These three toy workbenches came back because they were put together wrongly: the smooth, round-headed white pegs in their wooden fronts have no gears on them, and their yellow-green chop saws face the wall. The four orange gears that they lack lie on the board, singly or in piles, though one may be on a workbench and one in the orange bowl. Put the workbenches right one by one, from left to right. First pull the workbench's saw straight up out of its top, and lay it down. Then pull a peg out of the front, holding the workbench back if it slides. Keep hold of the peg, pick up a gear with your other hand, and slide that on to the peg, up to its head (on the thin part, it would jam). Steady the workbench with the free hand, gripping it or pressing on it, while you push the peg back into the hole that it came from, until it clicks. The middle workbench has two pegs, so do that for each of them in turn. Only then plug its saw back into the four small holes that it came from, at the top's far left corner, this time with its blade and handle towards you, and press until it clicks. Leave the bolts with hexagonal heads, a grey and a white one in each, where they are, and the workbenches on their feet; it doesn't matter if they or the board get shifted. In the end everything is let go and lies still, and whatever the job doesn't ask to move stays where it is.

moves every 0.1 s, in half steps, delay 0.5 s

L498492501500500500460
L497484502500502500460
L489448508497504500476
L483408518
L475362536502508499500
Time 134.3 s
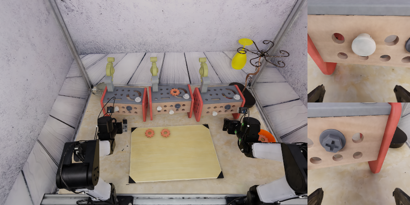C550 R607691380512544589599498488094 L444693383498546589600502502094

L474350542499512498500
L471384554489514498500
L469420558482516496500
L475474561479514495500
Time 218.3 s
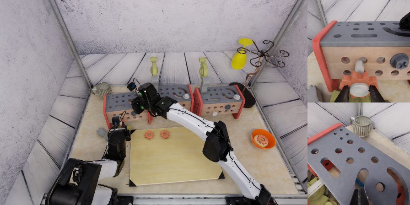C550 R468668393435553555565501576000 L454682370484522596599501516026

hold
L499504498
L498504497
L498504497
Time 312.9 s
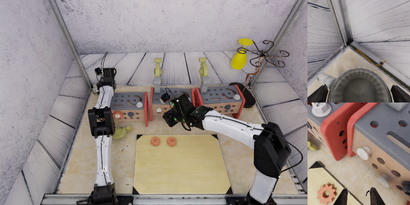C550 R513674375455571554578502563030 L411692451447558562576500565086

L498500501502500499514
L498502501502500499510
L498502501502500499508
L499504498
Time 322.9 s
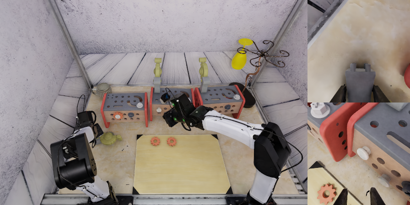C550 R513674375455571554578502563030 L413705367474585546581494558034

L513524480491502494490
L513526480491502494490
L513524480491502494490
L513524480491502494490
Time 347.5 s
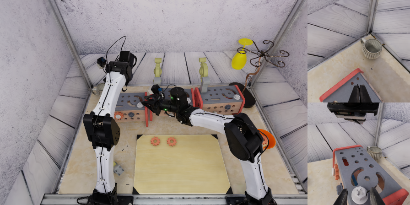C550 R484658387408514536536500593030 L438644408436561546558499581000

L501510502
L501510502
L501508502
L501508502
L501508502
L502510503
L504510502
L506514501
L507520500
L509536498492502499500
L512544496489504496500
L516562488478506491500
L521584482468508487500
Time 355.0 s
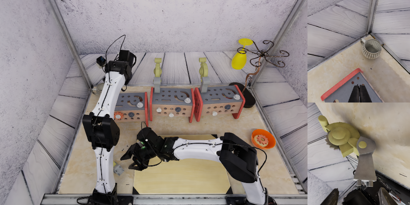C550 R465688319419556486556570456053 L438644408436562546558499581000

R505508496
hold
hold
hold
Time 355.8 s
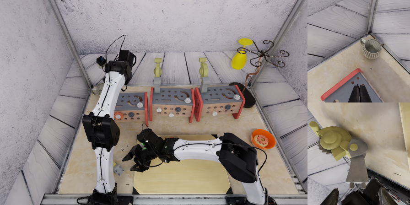C550 R466691318420559486557566451053 L438644408436562546558499581000

R488506497
R478514494500498503500
R468520494
R458528497499498506500
R453534500
R454536502
R457532502
R457526502
R457524502
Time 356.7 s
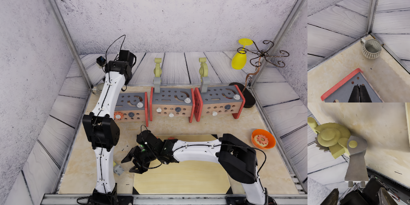C550 R465691316420558485557566452053 L438644408436562546558499581000

R460528503
R465528503
R471528504
R478522507
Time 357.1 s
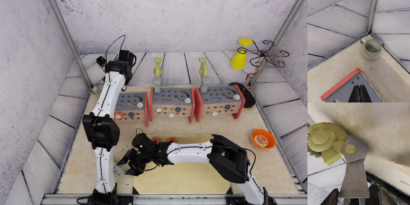C550 R459695315420558484557566452053 L438644408436562546558499581000

R480518507
R483516508
R485516506
R485518506
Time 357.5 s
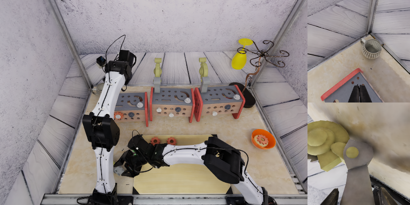C550 R456697314420558484557567452053 L438644408436562546558499581000

R488518507
R491516504
R495510504
R497500502
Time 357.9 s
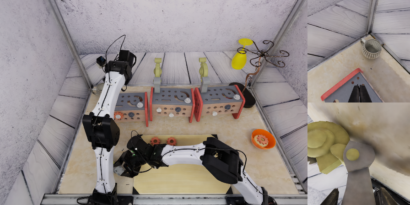C550 R455697315420557484557567452053 L438644408436562546558499581000

R497494502
R498496501
hold
hold
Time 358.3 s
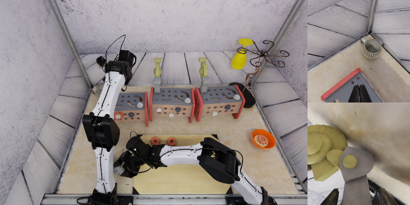C550 R453700315420558485557566452053 L438644408436562546558499581000

hold
hold
R500500500498500501466 L496504501499502498528
R500500500498500501466 L488508501498502497528
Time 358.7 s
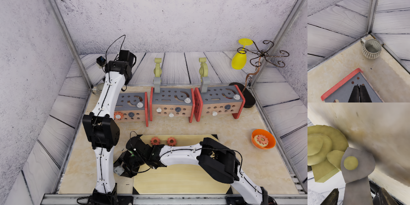C550 R453700315419557485556567452053 L438644408436562546558499581000

R500500500498500501481 L470524500497510492519
R501500502500500500483 L448538497496516488500
R501500502500500500483 L426546488499526486500
R501500502500500500483 L417530489510534483500
R501494502 L424522484519542486500
R501486502 L433518487526548488500
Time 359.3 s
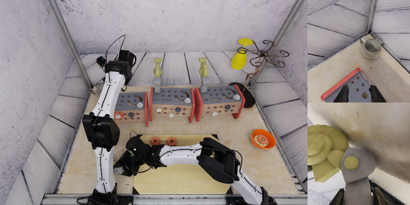C550 R453700315419557485556567452038 L438646408438563546559500580028

R500472503506500501490 L446526481531554495500
R501458504510500500490 L453530477534558502500
R500456517530496500490 L465532466538562511500
R500452527550492500490 L474524462543562518500
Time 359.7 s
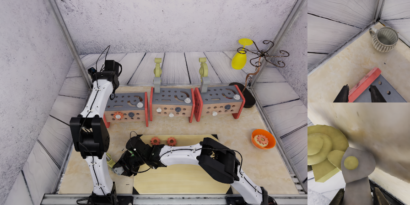C550 R453700315419557485556567451038 L422660400447573544566502575028

R499458543576484496490 L489516458546562525500
R501462552595480494490 L500506460548560531500
R505468561608476487490 L511490472547552533500
R508476564613474481490 L515478484544544532500
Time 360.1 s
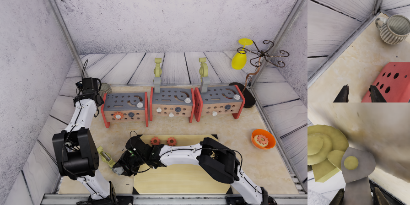C550 R453700316420558486557567453038 L412673388462573556579495561028

R511478569613470474490 L514460505537532527500
R512476573613470468490 L509452516531524522500
R518480574611468462490 L504450519524516515500
R523490575610468453490 L502458513520510510500
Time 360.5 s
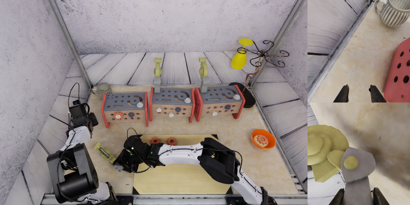C550 R453700321422563499562576478038 L409684376471566570590494543028

R528496571604470445490 L502468509516506508500
R528500569599470442490 L502472506515506506500
R526508555582476446490 L501478504511504504500
R525516544569480452490 L501486502507502502500
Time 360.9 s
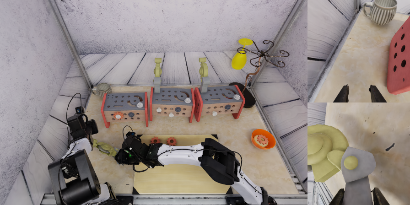C550 R454699332429566525570564530038 L411685374476555580596499529028

R517522530547486465490 L501494502
R509524518531492477490
R503516510519496488490 L502504499
R499508506514498495490 L502504499
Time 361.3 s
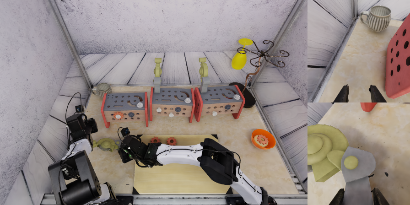C550 R458699341439565545574525562038 L411681375477550584596500527028

R497498502509498498490 L502504499
R498494501507498500490
hold
hold
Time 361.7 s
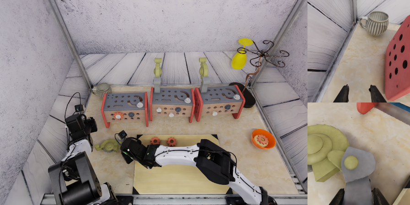C550 R460705344446566553572504569038 L411680375477548585596500527028

L500504500
L499504498
hold
hold
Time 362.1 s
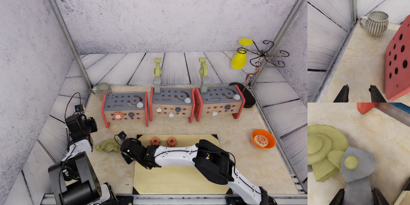C550 R460705345446565554572502570038 L411680375477548585596500526028

hold
hold
hold
hold
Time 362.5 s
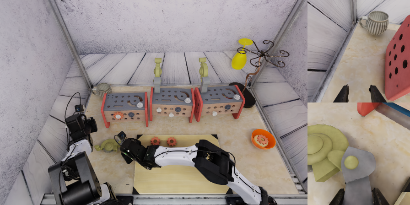C550 R460704345446564555571501570038 L411680375477548585596500526028

hold
R500498500
R500500500
R499506498
R499512498
R499518498
R499522498
R499522498
R499524498
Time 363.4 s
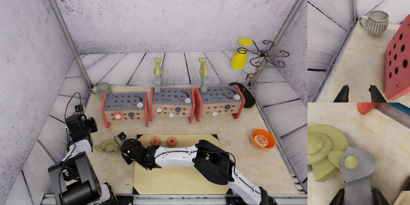C550 R460705345446564555571500570038 L411680375477548584596500527028

R499524498
R500526497
R502524499498500497521
R502522499498500497521
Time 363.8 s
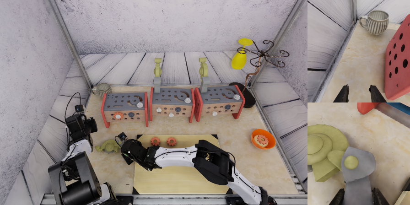C550 R460705345446563555571500570038 L411680375477548584596500527028

R502520499498500497516
R505524496
R505524496496500495500
R505520496
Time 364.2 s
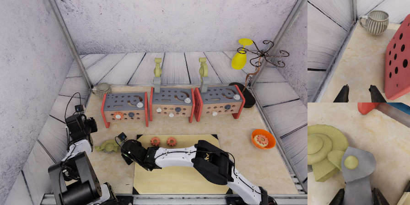C550 R460706345445563555571501570041 L411680375477548584596500527028

R505510496
R506498495
R512482489
R518468481
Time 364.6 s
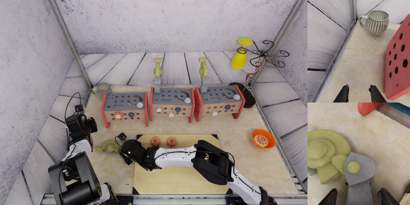C550 R460706345445563555571501570057 L411680375477548584596500527028

R527448475
R527416473
R541392485502500506500
R549374499505502514500
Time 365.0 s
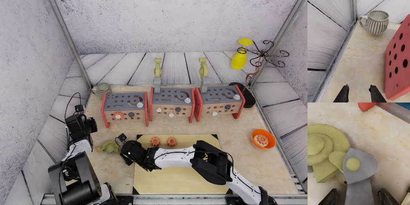C550 R460708345446563555571500570057 L411680375477548584596500527028

R574360522510502520500 L509504498501504502500
R590354538515502524500 L518508494503506500500
R609352553521502529500 L549524486508518501500
R616350559524500532500 L580530480515530504500
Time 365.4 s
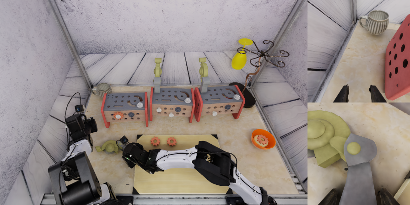C550 R464708341448566553570498571057 L411680375477548584596500527028

R619356543528498534500 L597530483522538506500
R616362529531496535500 L601516495529540509500
R594382515530494530500 L574502515530532510500
R574400510527492527500 L546502528526524508500
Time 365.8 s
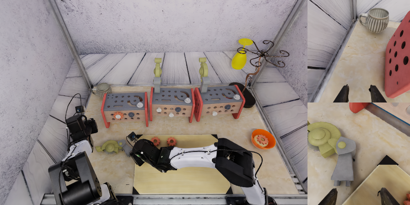C550 R479693343446562557572499569057 L412684373478550584597499526028

R539422506521492522500 L523496531520514507500
R520442500515492516500 L513490528520510507500
R502452499510492513500 L514480522518510507500
R500456497508494511500 L512482516515508506500
